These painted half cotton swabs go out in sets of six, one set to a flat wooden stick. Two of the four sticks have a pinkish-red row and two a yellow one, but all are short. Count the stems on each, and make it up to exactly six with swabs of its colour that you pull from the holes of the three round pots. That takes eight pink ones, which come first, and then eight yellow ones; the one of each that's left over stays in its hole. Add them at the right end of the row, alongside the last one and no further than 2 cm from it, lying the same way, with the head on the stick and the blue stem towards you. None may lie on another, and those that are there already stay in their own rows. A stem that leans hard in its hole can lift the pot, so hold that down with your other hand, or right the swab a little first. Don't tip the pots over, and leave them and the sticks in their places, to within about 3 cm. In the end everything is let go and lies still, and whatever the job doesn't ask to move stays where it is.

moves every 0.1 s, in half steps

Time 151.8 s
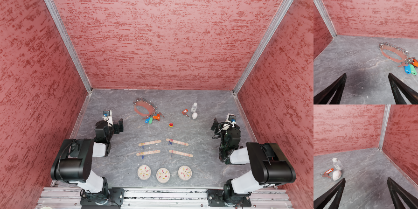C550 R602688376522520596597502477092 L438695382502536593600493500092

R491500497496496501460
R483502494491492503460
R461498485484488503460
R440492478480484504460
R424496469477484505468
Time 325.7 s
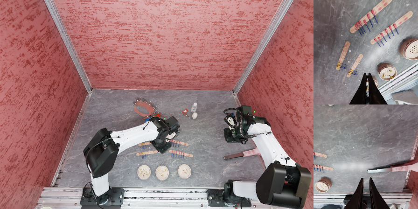C550 R599688345500598521600500499013 L508698337506600506568500427005

L458494543494438511496
L458496539492438510496
L458496539492438510496
L456498536491438508496
L457498534491438508496
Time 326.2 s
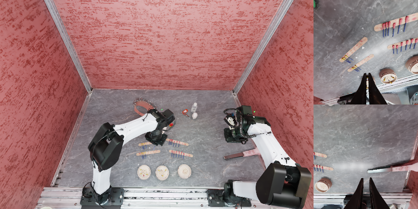C550 R599688345500598521600500499013 L501699344499600500589501455005

L458500532489438507496
L458502532489440507496
L458504531487440506496
L459506529486440504496
L462508527486440504496
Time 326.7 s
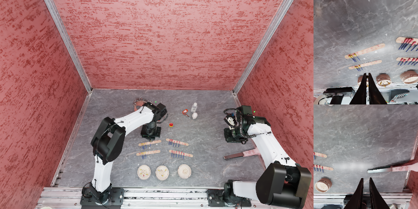C550 R599688345500598521600500499013 L495701350498599490599500486005

L467514529487442500496
L473518531490442499496
L477530520489448501496
L481536513491456501496
L487530506495470503496
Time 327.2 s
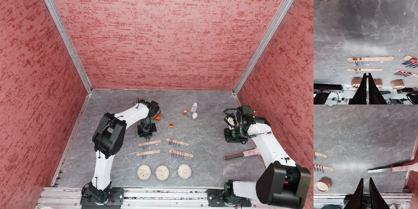C550 R599688345500598521600500499013 L490707354504598480598500519005

L491532501497480501496
L492534499499488504496
L490536499501492504496
L489528501501494504496
L489524501501494504496
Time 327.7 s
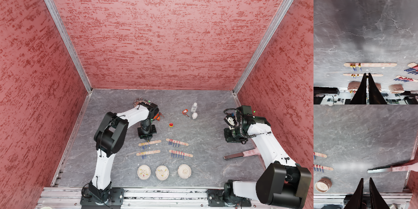C550 R599688345500598521600500499013 L490712354505598479597500523005

L489520503503494505496
L489524501501494504496
L488522498501494504496
L488524498501496504496
L488522498501496504496
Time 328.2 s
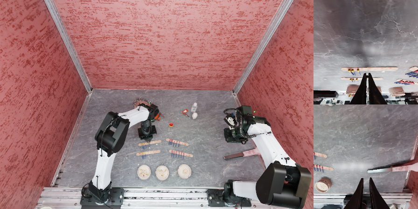C550 R599688345500598521600500499013 L490715355506598479597499523005

L488518498501496504496
L486514498501496504496
L487510496500496506496
L487506496500496506496
L487506496500496506496
L487506496500496506496
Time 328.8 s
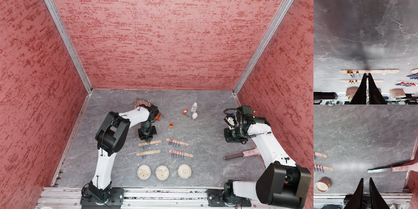C550 R599688345500598521600500499013 L490716354506598479597499523005

L486506498500496506496
L490502499
L493500502
L495500503
L495498503
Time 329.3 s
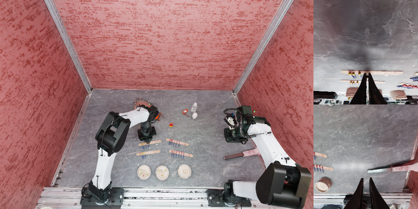C550 R599688345500598521600500499013 L489717354504598479597501524005

hold
hold
hold
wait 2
L502498501501500498514
L502498501501500498505
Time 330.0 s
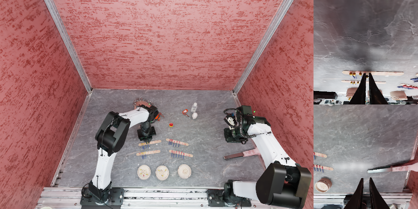C550 R599688345500598521600500499013 L489717354504598479597501525009

hold
hold
L506474506505500497500
L509450511508500494500
L511438506512514496500
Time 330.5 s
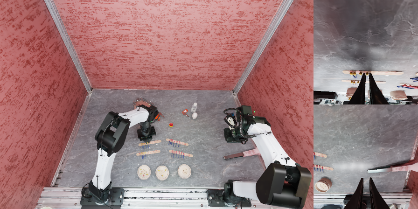C550 R599688345500598521600500499013 L489716354504598480597501525008

L510432501515528499500
L506440487515542501506
L500452475511552504506
L504460470514558502500
L504464470516560501500
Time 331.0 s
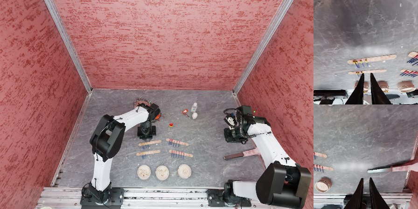C550 R599688345500598521600500499013 L489708352501599487600499503013

L502468469517560499500
L505468472518562497500
L506472475518562496500
L508474475516562495500
L509476473517562493500
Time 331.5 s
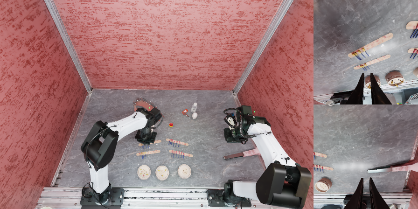C550 R599688345500598521600500499013 L489703344500600494595498469013

L511476474517562493500
L511478472518562491500
L515478473518562491500
L516480471515562488500
L521480469513562485500
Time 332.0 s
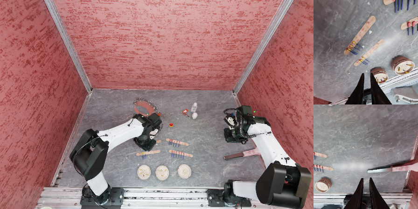C550 R599688345500598521600500499013 L488700337503600500579498439013

L521482469511562485500
L521482467512562483500
L521484467512562483500
L522484465510562482500
L524484466510564482500
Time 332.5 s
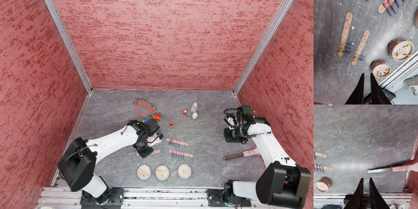C550 R599688345500598521600500499013 L488698329509600502554497416013

L524484466509564480500
L525486464507564479500
L525486462507564479500
L524486459504564480500
L523488457502564480500
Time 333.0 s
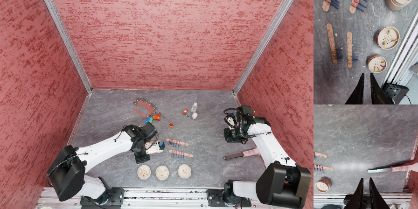C550 R599688345500598521600500499013 L488697322517599499523495403013

L519488456500564481500
L516490451498564480500
L517490449496564482500
L515490448494564481500
L517492449494564481500
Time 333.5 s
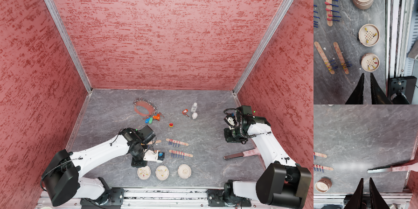C550 R599688345500598521600500499013 L488696314523597491489493401013

L515492448492562480500
L517496449494556481500
L519498449494550481500
L519510462495536484500
L520516477496524486500
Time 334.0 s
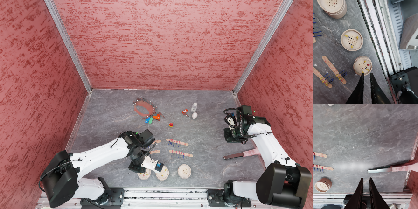C550 R599688345500598521600500499013 L488698307524595481464491407013

L520518490497514489500
L525516495499512489500
L525516495497510491500
L523518495497508491500
L523518495497508491500
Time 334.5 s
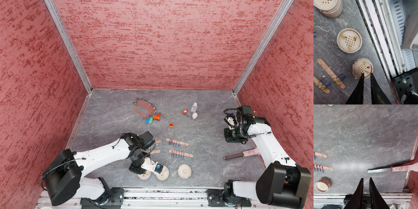C550 R599688345500598521600500499013 L489702307524595480462491408013

L521516494497508491500
L522512497499506491500
L521506494499506491500
L521502494499506491500
L519500494496506492500
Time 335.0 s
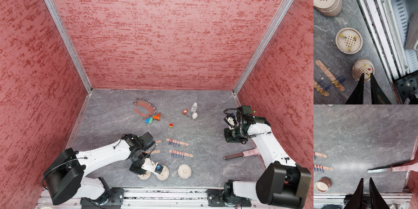C550 R599688345500598521600500499013 L489703307525595481461492408013

L519500494496506492500
L517500493496506492500
L515500494498506493500
L512498496497506495500
L507500498
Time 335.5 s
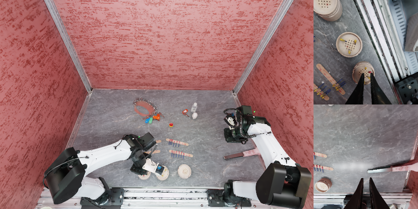C550 R599688345500598521600500499013 L491704307527594479460491409013

L503500499
hold
L501496503
L501496503
L501496503
L501496503
L501496503
L501496503
L501496503
L501496503
L501504504
L500514506
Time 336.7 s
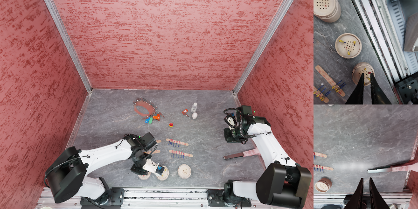C550 R599688345500598521600500499013 L491704306527594478458491410013

L500524506
L498532506502498501500
L495532503
L492534499
L492534499
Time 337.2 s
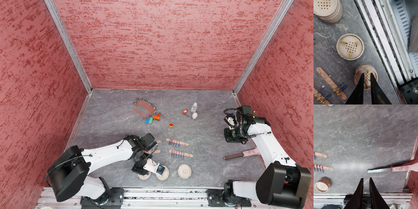C550 R599688345500598521600500499013 L492706307529593479458493410013

L490536499
L489530496
L489530496
L491530497
L489530496
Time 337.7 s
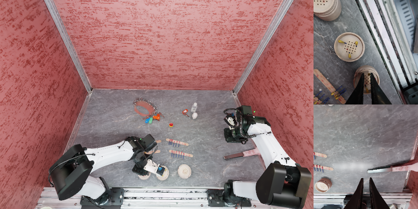C550 R599688345500598521600500499013 L493709307529593479458493410013

L489526496
L489520496
L487518496
L485518495496498505500
L485518495496498505500
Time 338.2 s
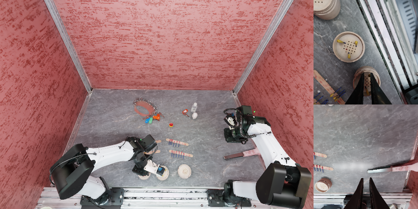C550 R599688345500598521600500499013 L493710307529593479458493410013

L489516496
L490512499
L494508500
hold
L501498504
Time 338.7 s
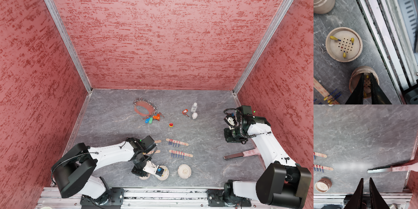C550 R599688345500598521600500499013 L491712307528593477459490409013

hold
hold
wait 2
L500498500502500501487
L500498500502500501487
hold
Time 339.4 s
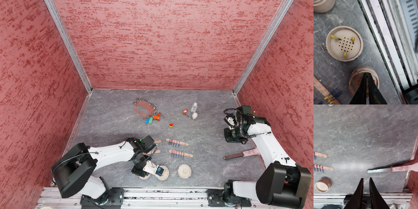C550 R599688345500598521600500499013 L491712307527594478459491409005

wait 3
L504490501496500486496
L508484503490500472496
L509482499485502461496
L511482491481504456496
L521474488483508463496
L525466487487508470496
